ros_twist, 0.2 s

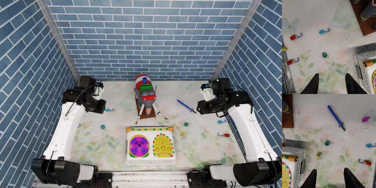R 297 -284 256, 42 6 -91, 16 -99 0, 45. L 301 273 257, 41 -9 -91, -21 -98 0, 46. Camera -123 63 882, 64 -2 -77, -1 -100 1

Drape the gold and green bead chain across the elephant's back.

right_twist: {linear: {x: -0.002, y: 0.009, z: -0.006}, angular: {x: 0.00, y: 0.00, z: 0.11}}
right_gripper: {position: 0.045}
left_twist: {linear: {x: -0.002, y: 0.000, z: -0.003}, angular: {x: 0.00, y: 0.02, z: 0.00}}
left_gripper: {position: 0.045}
